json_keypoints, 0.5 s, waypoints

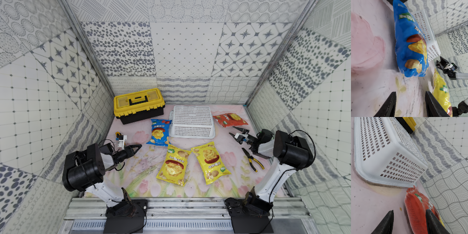R 421 -332 78, 68 72 -13, 54 -37 76, 44. L 312 292 59, 61 -75 -25, -22 -46 86, 43. Camera -41 61 799, 63 0 -78, 0 -100 0
{"right": {"points": [339.5, -418.1, 93.8, 404.0, -319.7, 53.9, 438.6, -343.6, 102.3]}, "left": {"points": [238.6, 382.6, 88.5, 305.0, 277.8, 86.0, 319.2, 307.0, 32.1]}}

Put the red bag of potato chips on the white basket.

{"right": {"points": [368.6, -402.8, 93.3, 435.1, -308.8, 46.7, 456.2, -315.8, 107.1]}, "left": {"points": [238.6, 382.6, 88.5, 304.9, 277.6, 86.3, 319.2, 307.1, 31.7]}}
